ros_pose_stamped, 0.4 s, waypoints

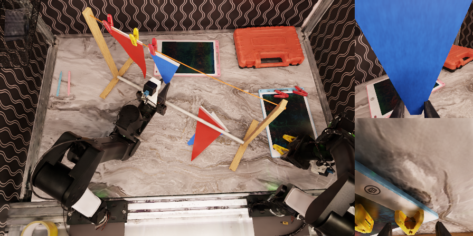R 174 -364 35, 20 28 -94, -78 62 2, 47. L 388 62 177, 84 -55 2, -55 -84 -5, 23. Camera -7 29 866, 37 -1 -93, -4 -100 -1
right_pose: {position: {x: 0.1737, y: -0.3643, z: 0.0349}, orientation: {x: -0.426, y: 0.888, z: 0.083, w: 0.153}}
right_gripper: {position: 0.0468}
left_pose: {position: {x: 0.3879, y: 0.0621, z: 0.1773}, orientation: {x: 0.667, y: -0.218, z: 0.688, w: 0.185}}
left_gripper: {position: 0.0232}

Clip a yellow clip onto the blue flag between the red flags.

right_pose: {position: {x: 0.1774, y: -0.3670, z: 0.0209}, orientation: {x: -0.435, y: 0.883, z: 0.078, w: 0.157}}
right_gripper: {position: 0.0470}
left_pose: {position: {x: 0.3879, y: 0.0620, z: 0.1775}, orientation: {x: 0.667, y: -0.218, z: 0.688, w: 0.185}}
left_gripper: {position: 0.0169}
